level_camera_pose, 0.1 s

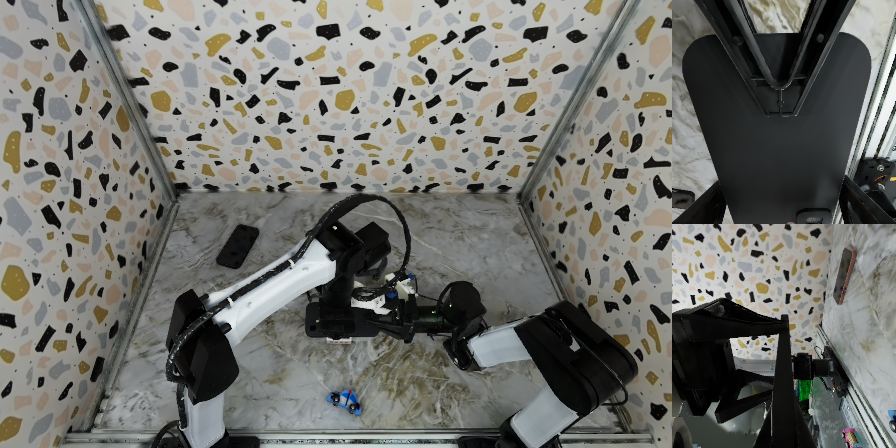R 81 713 356, -100 -1 -1, -1 100 -1, 9. L 10 701 355, -1 100 -1, 1 -1 -100, 74. Camera 889, 1 76 65, 100 -1 0
R520678339400499499499600499009 L503675339499600499501499400074

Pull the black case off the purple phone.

R520678339400499499499600499000 L503675339499600499501499400066
